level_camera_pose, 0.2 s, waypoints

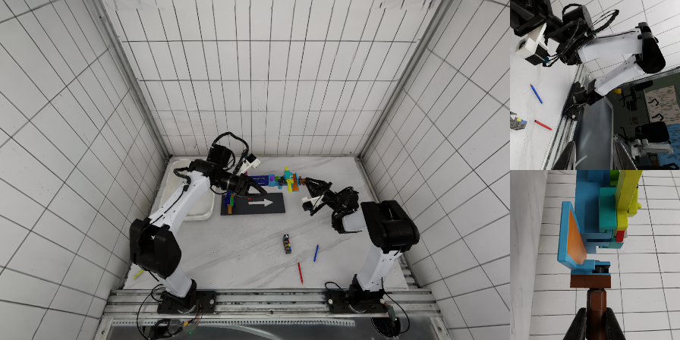R 229 712 542, -69 -7 72, 4 -100 -6, 14. L 24 575 386, 94 25 -24, 11 -88 -47, 26. Camera 893, 0 76 65, 100 0 0
R557678385431493572504400494014 L506644346594525476511412453026

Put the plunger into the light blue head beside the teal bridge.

R558678386433491573504400492000
